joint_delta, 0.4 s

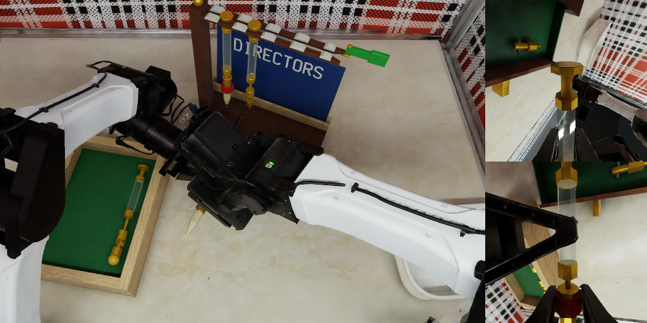R joints 53 99 77 -41 -2 86, 256 33 134, 25 37 -90, -50 -74 -44, 24. L joints -22 128 96 -69 65 -5, 311 16 115, -41 -82 -41, 10 -48 87, 14. Camera -6 0 755, 47 -4 -88, -2 -100 3

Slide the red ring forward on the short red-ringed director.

R519492503487502515495 L501500500497497501486
